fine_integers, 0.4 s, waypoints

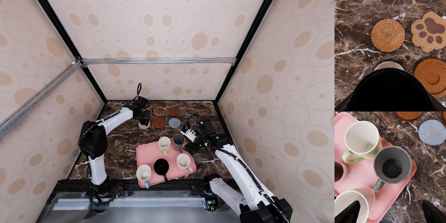R 215 -195 164, 31 42 -85, 78 -62 -2, 95. L 466 126 120, 52 1 -86, -1 -100 -2, 81. Camera -61 -58 798, 64 -1 -77, -1 -100 0
21482,-19452,16448,-25314,-12103,-7006,9466,46571,12604,12045,-30085,196,-8361,8109

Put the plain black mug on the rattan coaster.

22703,-18586,15689,-25522,-11354,-7886,9518,49277,12395,14457,-30014,15,-9454,6396
